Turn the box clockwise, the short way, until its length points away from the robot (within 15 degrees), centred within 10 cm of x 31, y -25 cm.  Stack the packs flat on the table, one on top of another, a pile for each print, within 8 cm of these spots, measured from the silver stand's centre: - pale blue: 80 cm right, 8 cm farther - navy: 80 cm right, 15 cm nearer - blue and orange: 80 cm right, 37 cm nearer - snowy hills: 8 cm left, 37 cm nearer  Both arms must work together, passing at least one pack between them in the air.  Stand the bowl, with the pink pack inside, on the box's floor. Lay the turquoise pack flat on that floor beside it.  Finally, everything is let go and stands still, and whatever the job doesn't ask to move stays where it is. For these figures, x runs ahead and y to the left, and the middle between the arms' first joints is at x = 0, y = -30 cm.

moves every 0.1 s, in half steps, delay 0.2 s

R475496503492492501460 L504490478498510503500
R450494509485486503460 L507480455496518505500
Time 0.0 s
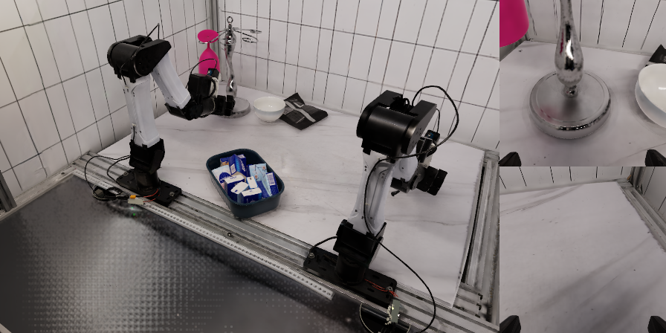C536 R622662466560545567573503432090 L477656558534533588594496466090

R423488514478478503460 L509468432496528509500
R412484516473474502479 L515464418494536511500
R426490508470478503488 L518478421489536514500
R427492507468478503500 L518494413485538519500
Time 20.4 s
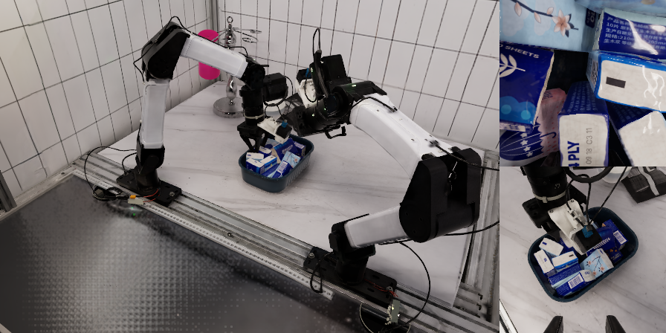C536 R533621456476565572595498532029 L507665492511599488444496417034

L498502496
hold
hold
L500500497497500500477
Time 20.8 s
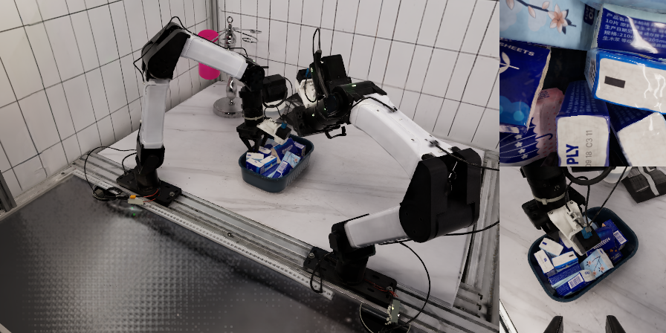C536 R533621456476565572595498532029 L507666491511599487445495417034

L500500497497500500477
L498500499498500499487
L498500499500500500491
L498500499500500500491
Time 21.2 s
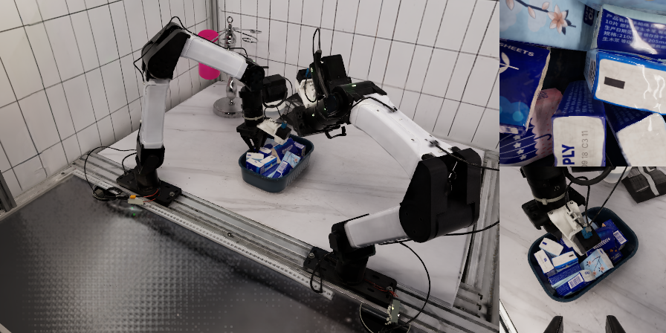C536 R533621456476565572595498532029 L507666491511599487445495417019

L498500499500500500491
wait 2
L498478499
L498456499
L499416502
L502382501
L500366500
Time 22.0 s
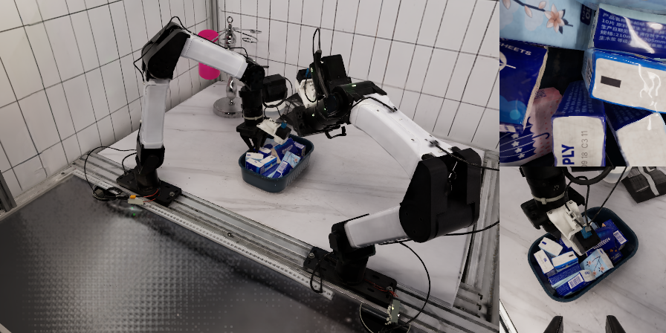C536 R533621456476565572595498532029 L507664491510599486445494417020

L492366497
L485404493
L480440493
L479472491
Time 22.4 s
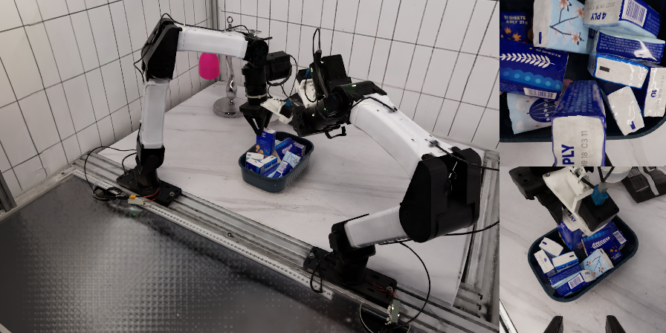C536 R533621456476565572595498532029 L510647492512598487445496417020

L486478495
L494478498
L498478499
L502478501
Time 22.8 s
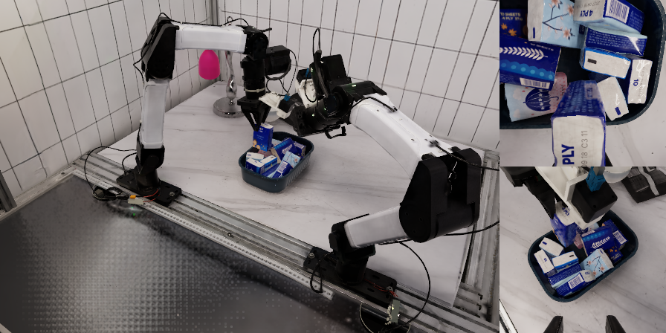C536 R533621456476565572595498532029 L507645491508599486445493417020

L503480502
L503488502
hold
hold
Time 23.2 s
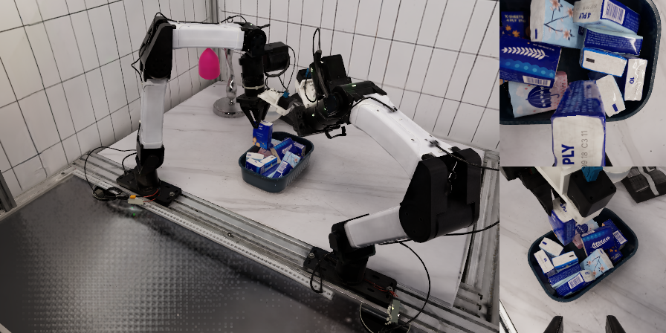C536 R533621456477565572595498532029 L507642491510599486445494417020

hold
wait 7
R503500502506502495540 L509496494492496497490
R508502506513504487540 L519490489485490493490
R513502513523506477528 L533480480473484489490
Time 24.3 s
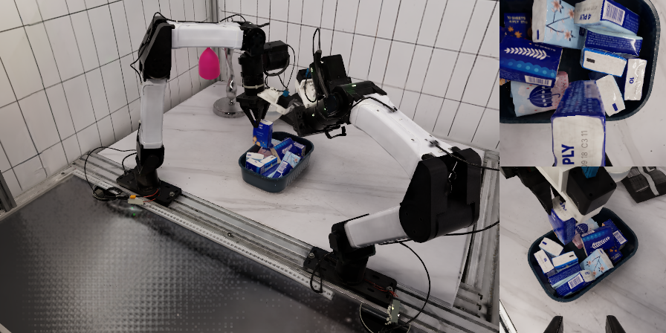C536 R533621456477565572595498532047 L507642491511598487445495417020

R517498518532508469508 L542474472464480488490
R522494524538510466500 L546476467457476487490
R527488528542514464500 L545482464453474489490
R530482530544516463500 L545480464451472488490
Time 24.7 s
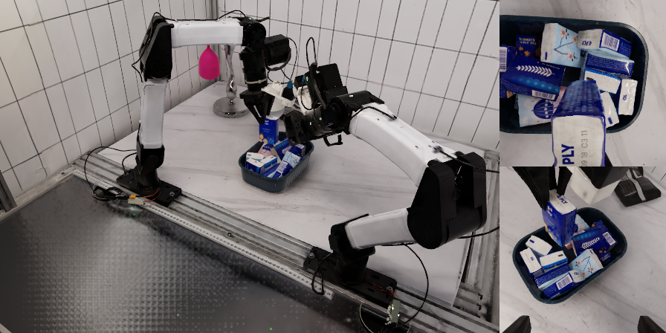C536 R534624456485561578594485530075 L512637488519596479450491414020

R528478532546516462500 L551476463451472485490
R528476529544514466500 L554472466451472482490
R525474527542514469500 L558470467451472482490
R517468521531510479500 L560470468449472481490
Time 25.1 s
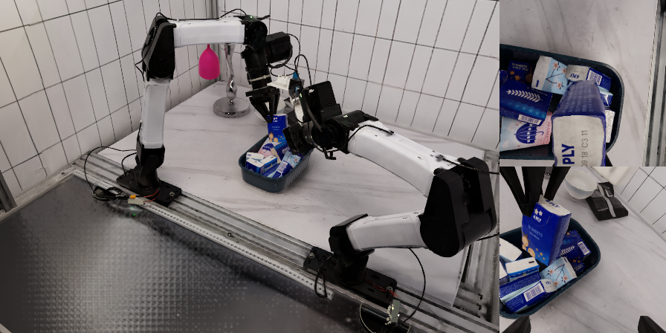C536 R538627459500546589590461520075 L518633483530587462461474411020

R509466514523508490500 L559470469451474482490
R504468511515504497500 L544482478463480486490
R501478506511502499500 L537482481467482487490
R499486504506500499500 L535480481470484487490
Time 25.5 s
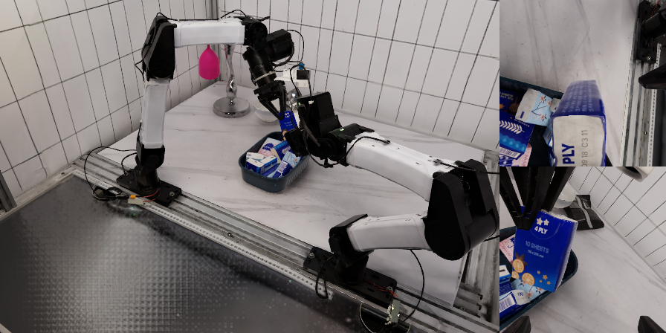C536 R540625461507536593587451512075 L524629479541577451469461413020

R498490503 L533476483471486485490
R498494503 L529472485477488485490
R499494502 L525470487479490484490
R497496500 L521472486481492485490
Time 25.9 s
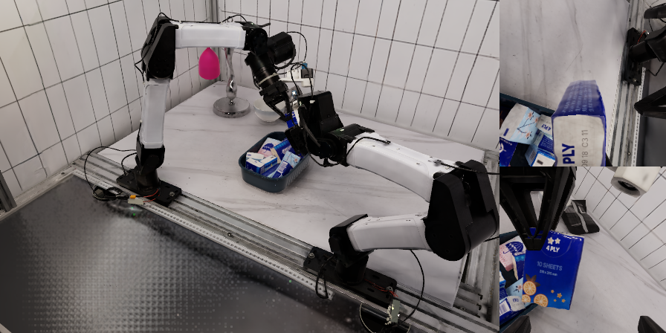C536 R541624461508534594586451510075 L529629477547569446476450416020

L521474486481494485490
L519476485483494487490
L519478485484496488490
L514480488489498489490
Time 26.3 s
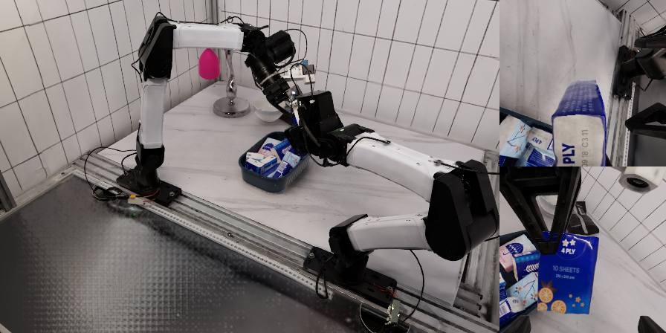C536 R540623461508533594586450510075 L531626476553563443480445419020

L512482491493500490490
L505484494494500491490
L502486494497502490490
L500488493497502490490
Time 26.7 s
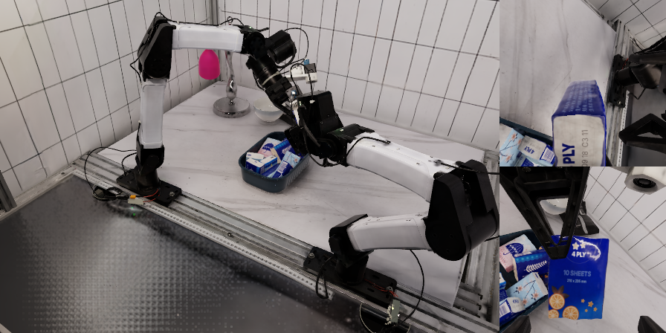C536 R540623461508533594586450510075 L533625475555560442481442421020

L502488494497504490490
L504490495498504493490
L502494497
hold
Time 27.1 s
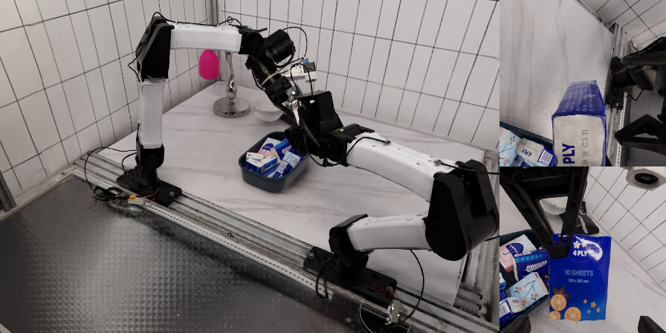C536 R540623461508533594586450510075 L533624474557558442480441422020

hold
hold
hold
hold
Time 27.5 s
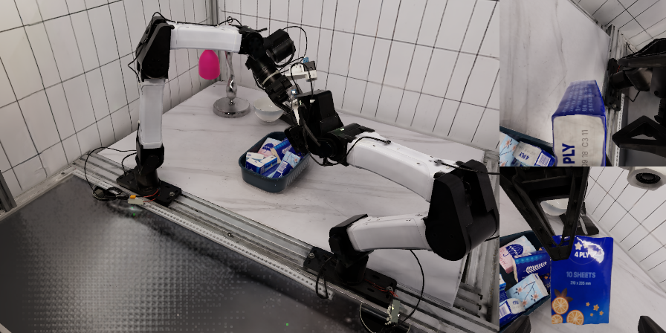C536 R540623461508533594586451510075 L533624474557557441478441422020

R503510510502502501500
R504518518503502502500
R505522529504502505500
R504530534
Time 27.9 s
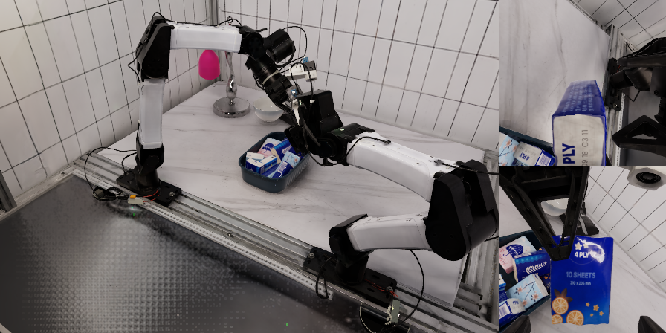C536 R540622462508532595587451509075 L533624474557557441477441422020

R498530532500498503500
R495522524
R493518520502494501500
R497516518
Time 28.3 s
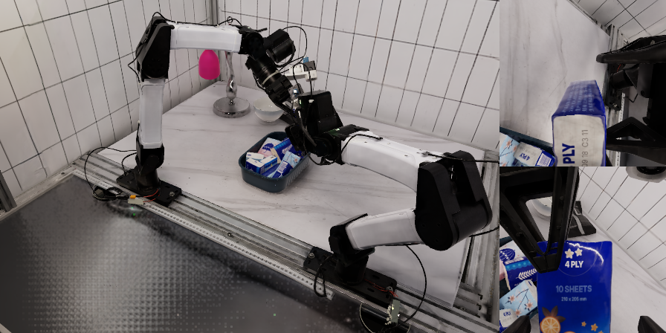C536 R541625466510532594588452507075 L533624474557557441477441422020

R495520519
R498522519
R498522519
R497520513
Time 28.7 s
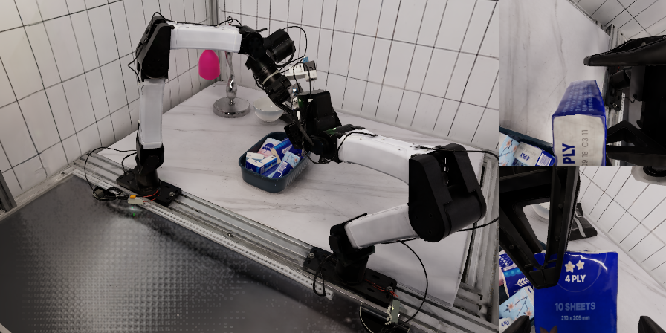C536 R541626469510532594588453506075 L533624474557557441477441422020

R497518508
R496516502
R497516500
R497518500
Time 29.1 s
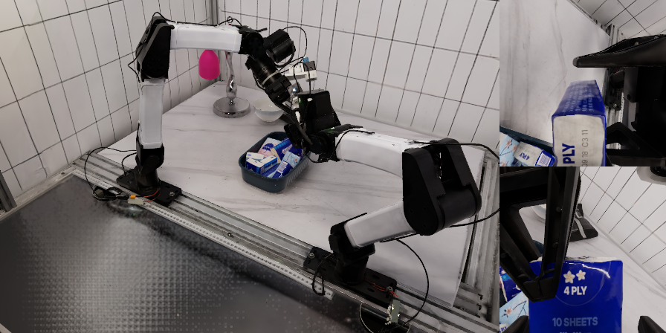C536 R541626471509531594588453507075 L533624474557557440477441422020

R500518500
R500516500
R500510500
R497504500
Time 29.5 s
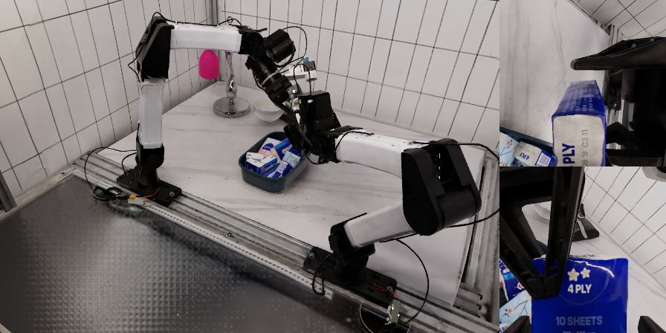C536 R541628471509532594588453508075 L533624474557557440477441422020

hold
hold
hold
hold
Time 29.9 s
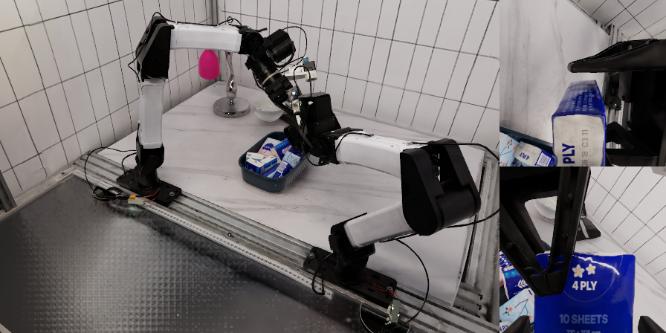C536 R541628471508532595588453509075 L533624474557557440477441422020

R500502500500500500460
R500502500500500500460
R500500500500500500477
R500500500500502500495
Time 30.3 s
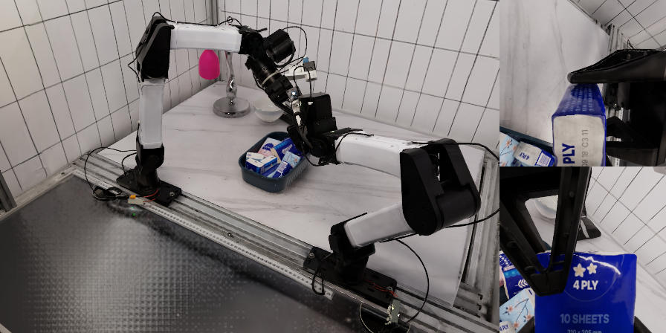C536 R541628471508532595588453509049 L533624474557557440477441422020

R501500498500502500495
R503500500500502500495
R504500501500502500505
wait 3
L502500501500500500526
L502500501500500500526
L502500501500500500518
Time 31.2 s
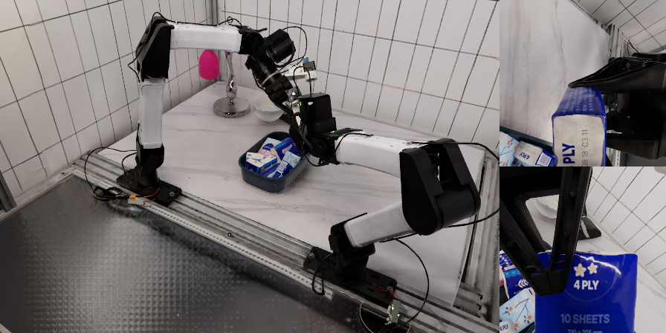C536 R541629471508532594588453509040 L533624474557557441478441422023

hold
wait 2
L486488515
L470474530
L447470543507500498500
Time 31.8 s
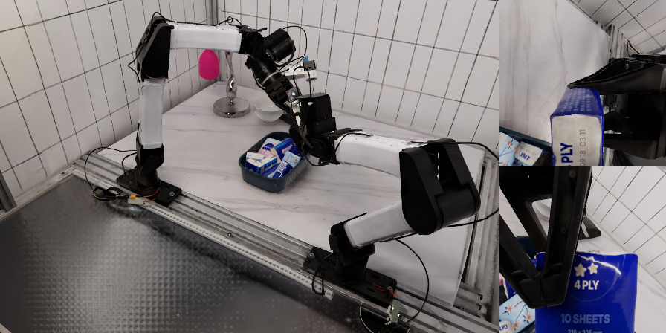C536 R541629471508532594588452509040 L533623474557557441477442422044

L429476549512502494500
L422482539515506494500
R510506490499506504500 L414484530524508488500
R520512480496512509500 L408492525531510486500
